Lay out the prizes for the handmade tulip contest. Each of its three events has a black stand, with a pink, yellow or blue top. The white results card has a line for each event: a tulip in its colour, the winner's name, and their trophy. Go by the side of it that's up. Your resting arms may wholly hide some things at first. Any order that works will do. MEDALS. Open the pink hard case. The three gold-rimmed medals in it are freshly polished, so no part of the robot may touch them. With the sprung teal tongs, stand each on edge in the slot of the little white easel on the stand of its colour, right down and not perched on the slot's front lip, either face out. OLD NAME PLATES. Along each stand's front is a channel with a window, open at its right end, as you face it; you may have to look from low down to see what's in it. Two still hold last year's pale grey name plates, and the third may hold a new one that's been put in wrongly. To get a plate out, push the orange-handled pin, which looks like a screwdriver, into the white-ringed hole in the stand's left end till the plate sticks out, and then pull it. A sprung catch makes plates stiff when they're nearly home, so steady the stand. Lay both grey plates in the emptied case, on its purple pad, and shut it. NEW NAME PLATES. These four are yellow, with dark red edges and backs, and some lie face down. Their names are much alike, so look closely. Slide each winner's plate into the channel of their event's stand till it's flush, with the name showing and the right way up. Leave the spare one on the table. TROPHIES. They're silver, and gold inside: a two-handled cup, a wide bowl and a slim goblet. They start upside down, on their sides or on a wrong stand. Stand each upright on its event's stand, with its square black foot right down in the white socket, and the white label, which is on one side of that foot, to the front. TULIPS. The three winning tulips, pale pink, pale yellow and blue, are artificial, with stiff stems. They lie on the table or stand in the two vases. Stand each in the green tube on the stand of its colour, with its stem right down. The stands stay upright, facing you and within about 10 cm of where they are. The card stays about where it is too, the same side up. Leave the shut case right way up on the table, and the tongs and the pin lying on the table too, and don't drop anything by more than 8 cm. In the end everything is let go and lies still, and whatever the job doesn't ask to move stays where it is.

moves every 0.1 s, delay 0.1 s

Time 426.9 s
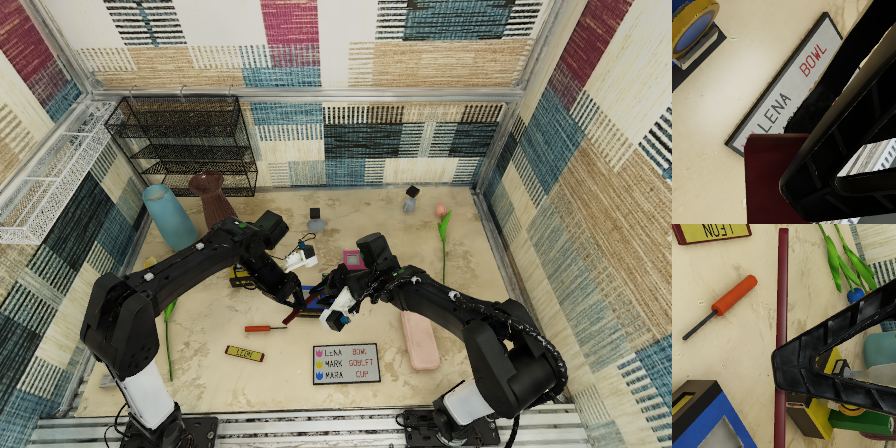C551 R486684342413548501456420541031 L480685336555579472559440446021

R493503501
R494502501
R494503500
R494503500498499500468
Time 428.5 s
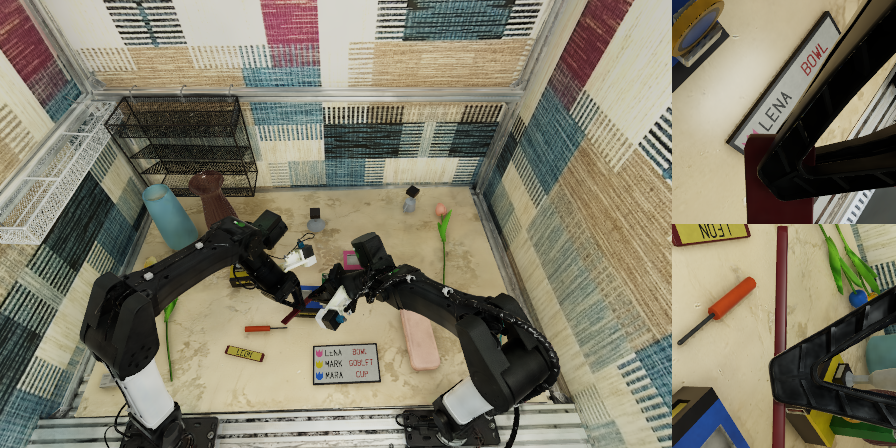C551 R484685343413549500456421542003 L479685336555579472559440447021

L500501500500500500517
R502500501
R502500502
R502501502
R502500502 L497494501
R502500501 L493488503
L490482505
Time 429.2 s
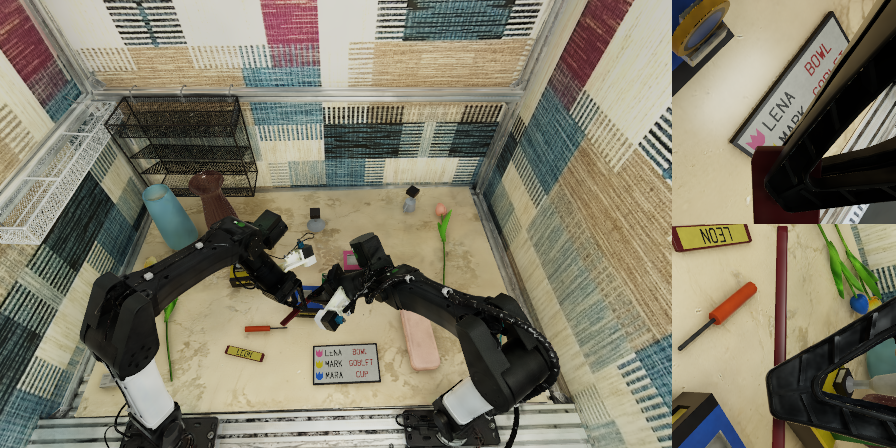C551 R484684342413549499455421542003 L479684337554579473560441446039

L486480505
R511501506494506498497 L493484508505504497500
R522502512488511495497 L501488509511508494500
R534501517485514493497 L510492514514511492500
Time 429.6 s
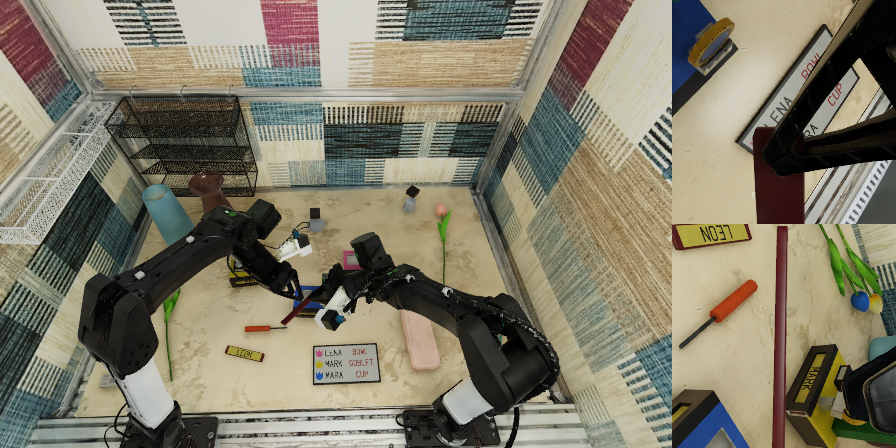C551 R485685343413550500456422545003 L478679340556579475558442443039

R539498518484513493497 L515493521517512491500
R534495514487510494497 L516493524517510491500
R535496511487508494497 L518498526516510491462
R536498508487507495497 L519501526515510491462
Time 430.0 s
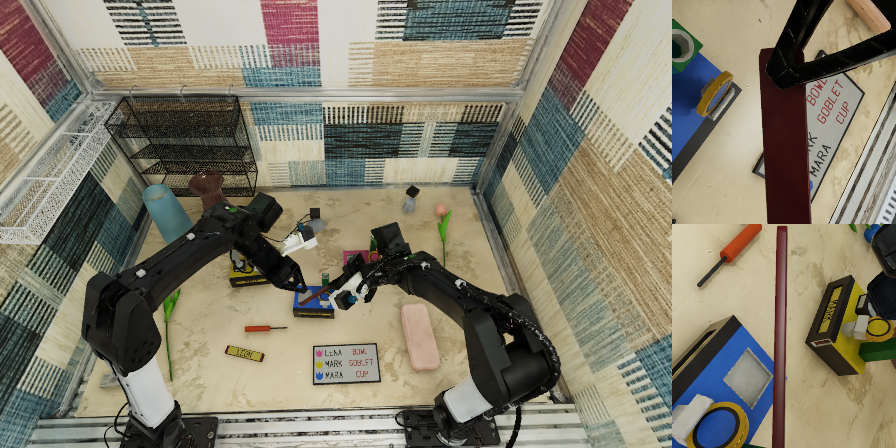C551 R498684352418556508460433563003 L481677346559578482548447430016

R539499509486507495497 L522502529516510491484
R528502503488504497497 L518500522513508492500
R526502502488502497497 L519501523513508491500
R529502503487502497497 L521502526514508491500
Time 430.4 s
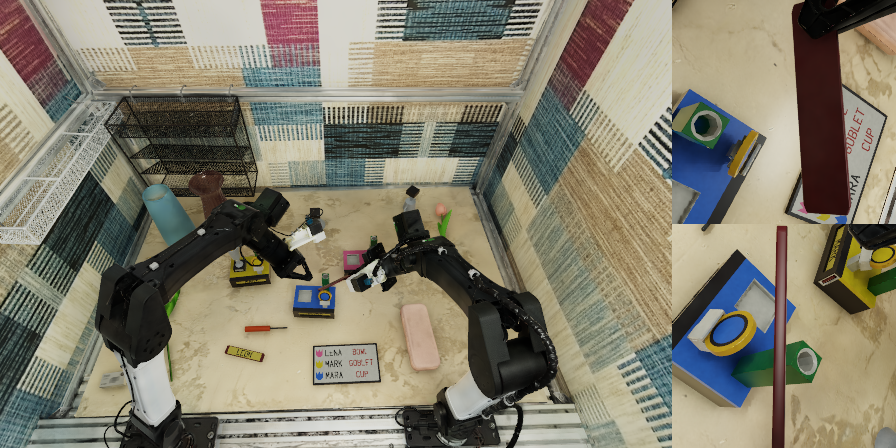C551 R509684357421561511464441572003 L485679352562577486541453422000

R535500508487504497497 L525504531516509490500
R527500504490503499497 L520503524513508491500
R526501500489503499497 L521505524513509491500
R528502501487503499497 L523507527515510490500
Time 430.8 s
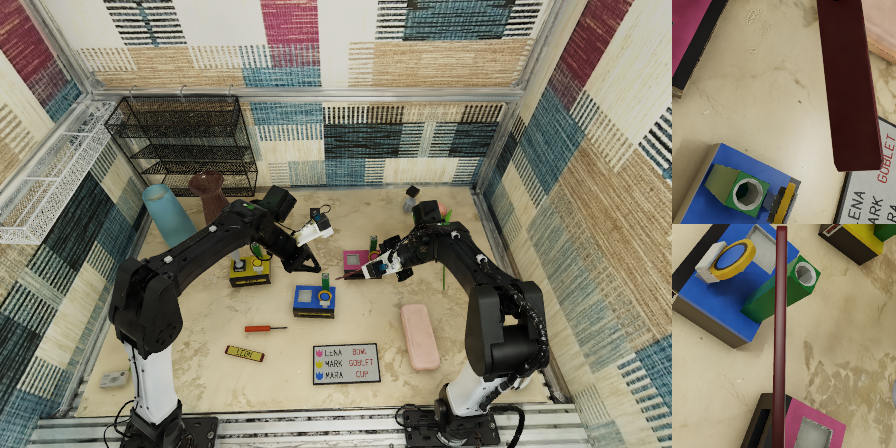C551 R520684362425565511467448579003 L490682360565576491534460415000

R533502507486505498497 L527511532517510489500
R538504510485507498497 L528518533517511488500
R536506506483508497497 L528521533518511488500
R534507504483507497497 L527520533519511487500
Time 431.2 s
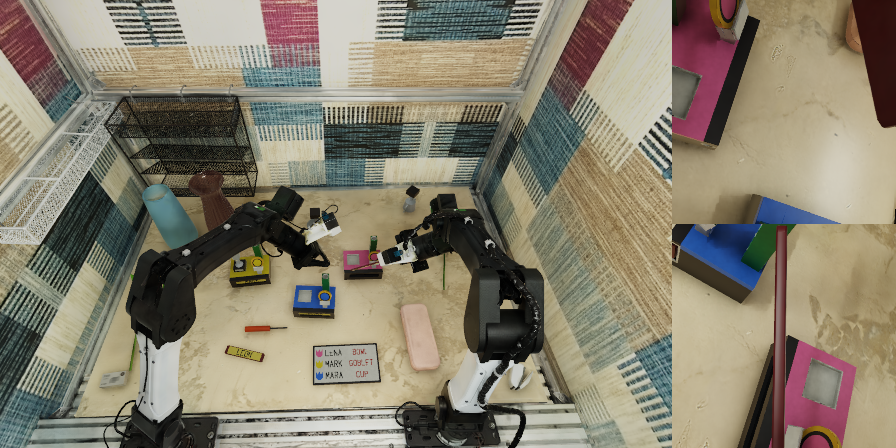C551 R531684368427567511473457586003 L496688368569572494525469408000

R535509504483508496497 L524522530519511487500
R536512505483508496497 L522524528519511487500
R537514506483508496497 L520527527519511487500
R525511501486505497497 L515520520515508490500
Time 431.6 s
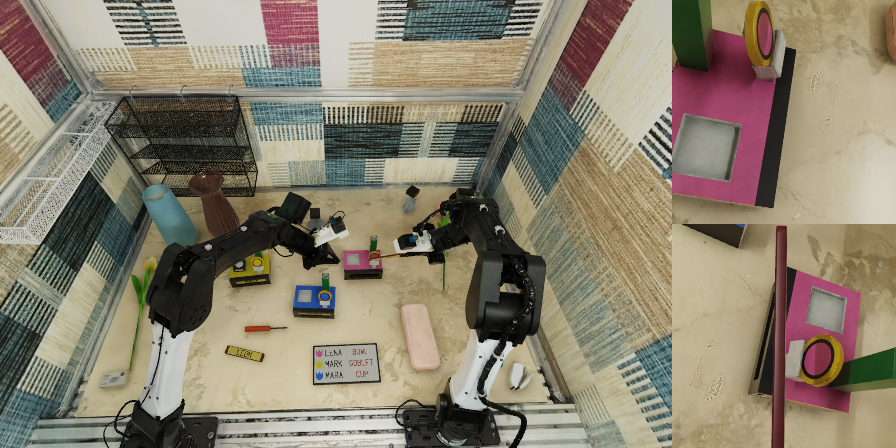C551 R544687374431571510482469593003 L502698376574567498515481403000

R524514500487504497497 L512525515514508491500
R525517500487503497497 L510530512514508491500
R531521505487504496497 L510539512514509490500
R526518501488503497497 L507534508511508492500
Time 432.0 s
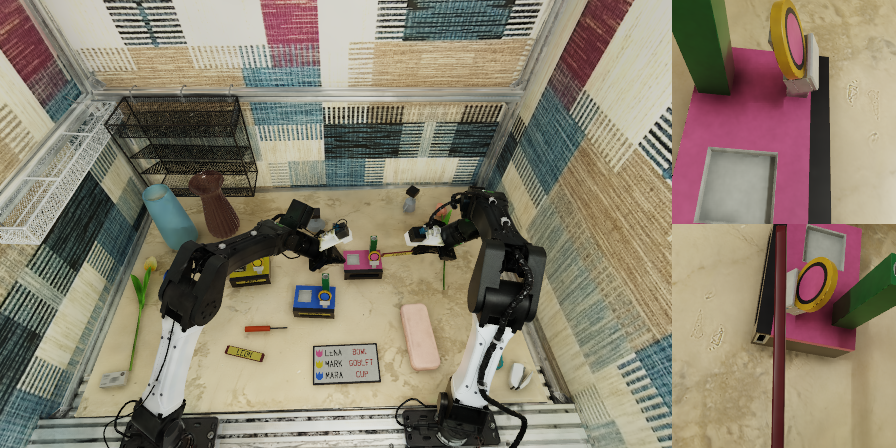C551 R553691378434574508488478597003 L506706381579562502508493401000

R523522498488503497497 L504520505508506494500
R500500500500500500497 L500500500500500500500
R500500500500500500497 L500500500
R498498498 L499501497
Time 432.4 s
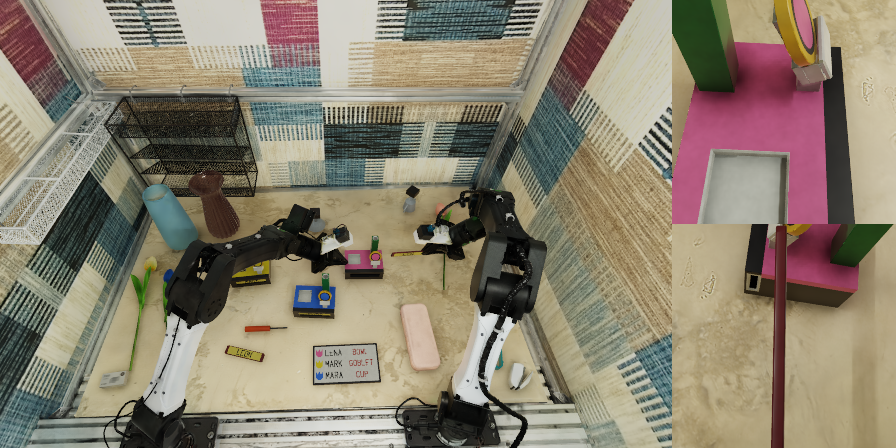C551 R559696381436577507491483598003 L507709382581559502504497400000

R499497496 L498501499
R497497495 L498501499
R497497495 L498501499
R497497494
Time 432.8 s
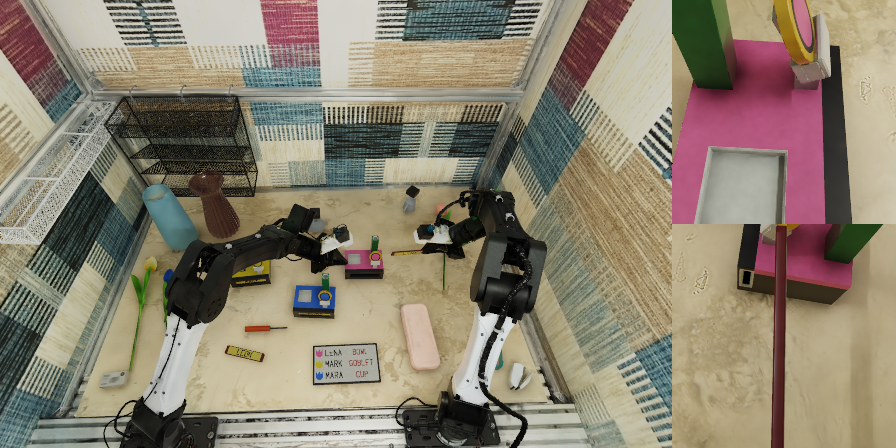C551 R560696382437577508491482598003 L507709382581559501505496400000

R498511489493502500497 L495497499500500501500
R500525484488505498497 L492492499
R501531482486506497497 L490490498
R503533485486506496497 L488493492501508500500
R504532488487506496497 L486494490503515498500
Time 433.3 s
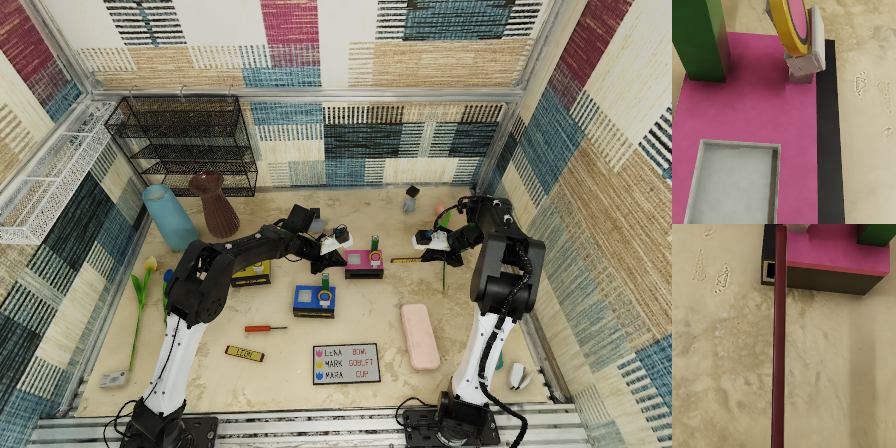C551 R560702378438578503496492600003 L506710380579561499504493400000

R503526491490504497497 L488491493505515497500
R501529492492503499497 L490493493505517495500
R499528493494501499497 L491502488503518496500
R499527494495501500497 L493507485501517496500
